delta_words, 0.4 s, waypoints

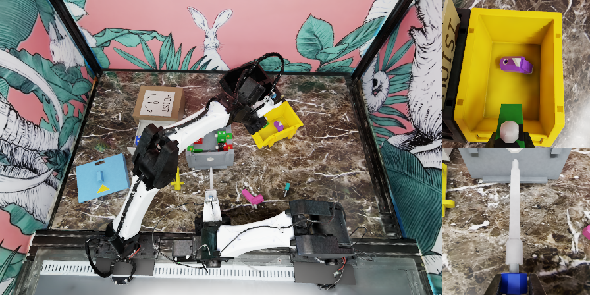R -28 803 205, -4 65 76, 100 0 5, 21. L 139 760 504, 53 80 28, 46 1 -89, 20. Camera 875, 0 88 47, 100 0 0

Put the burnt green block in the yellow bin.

R down 1 away 1 tipaway 0 close 21 L right 18 down 28 away 9 tipaway 1 tipright 3 close 20
